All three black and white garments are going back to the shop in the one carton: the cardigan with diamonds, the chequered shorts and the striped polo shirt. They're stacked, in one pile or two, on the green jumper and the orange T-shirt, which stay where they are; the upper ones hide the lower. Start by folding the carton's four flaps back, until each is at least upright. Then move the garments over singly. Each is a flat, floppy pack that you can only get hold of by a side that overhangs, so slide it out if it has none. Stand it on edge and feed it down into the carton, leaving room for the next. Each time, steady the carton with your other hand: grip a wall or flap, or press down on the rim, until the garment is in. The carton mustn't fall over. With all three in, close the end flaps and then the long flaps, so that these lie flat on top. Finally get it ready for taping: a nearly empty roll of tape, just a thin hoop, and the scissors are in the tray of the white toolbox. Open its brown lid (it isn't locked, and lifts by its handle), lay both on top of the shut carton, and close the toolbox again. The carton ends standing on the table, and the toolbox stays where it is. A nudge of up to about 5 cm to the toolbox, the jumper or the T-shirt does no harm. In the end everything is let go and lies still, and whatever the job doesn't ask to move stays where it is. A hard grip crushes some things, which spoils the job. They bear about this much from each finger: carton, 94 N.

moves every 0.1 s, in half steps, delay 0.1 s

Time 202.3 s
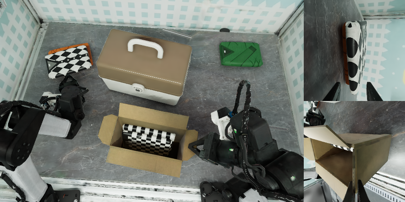C567 R531652280432567530566574483002 L423689352472531591493405530040

hold
hold
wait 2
L500512516
L500526532500504500500
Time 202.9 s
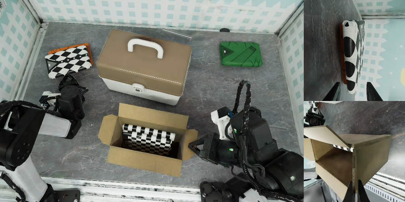C567 R531652281432567531566574484002 L423688352472529591493404529040

L496540546
L490550545494504501500
L486536545494504503500
L488518545496504501500
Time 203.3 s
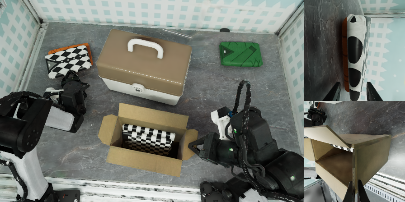C567 R531652281432567531566574484002 L422693360472529592492404528040

L487512541
L485516536494502503500
L489522519491502505500
L495522507491504505500
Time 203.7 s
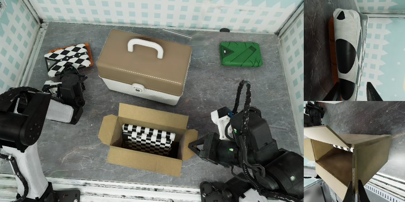C567 R531652281432567531566574484002 L420691367472527592491404526040

L498520500492504503500
L498520498492504503500
L496516497494504503460
L496514497494504503460
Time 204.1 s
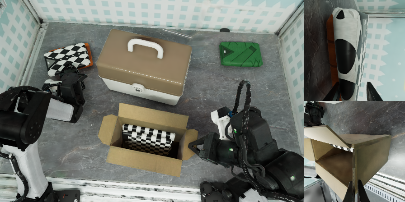C567 R531652281432567531566574484002 L420692367472528592492404527021

L496510497494502503480
L498510498494502503480
L496502485483500504480
L495492473473500507490
